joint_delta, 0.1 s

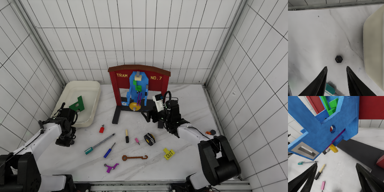R joints 19 87 45 17 -27 11, 381 -95 157, 61 69 -39, 59 -73 -35, 92. L joints 1 78 49 -53 -20 -81, 238 368 74, 12 34 -93, 99 -13 8, 46. Camera -120 -62 880, 64 0 -76, 0 -100 0

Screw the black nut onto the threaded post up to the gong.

R500500500500500500501 L553538545456575444501
